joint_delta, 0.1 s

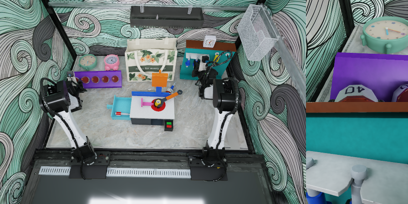R joints -2 123 58 65 -16 1, 555 -280 163, 97 23 2, 24 -97 -1, 15. L joints 23 118 42 60 7 10, 460 479 71, 92 27 -29, 24 -96 -13, 44. Camera -194 -12 931, 51 0 -86, 1 -100 1

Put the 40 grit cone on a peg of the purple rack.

R500504502503500500485 L500507502500499501456
